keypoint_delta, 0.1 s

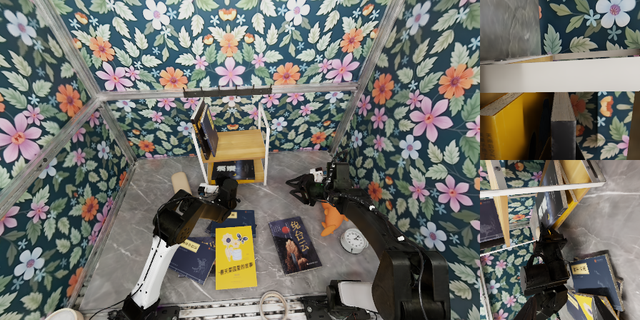R 185 621 461, -69 50 52, 40 86 -30, 44. L -110 742 624, -30 15 94, 1 -99 16, 12. Camera 821, -1 71 70, 100 2 0

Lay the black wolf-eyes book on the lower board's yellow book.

R500500500498496501502504499 L495509510501513499502491502
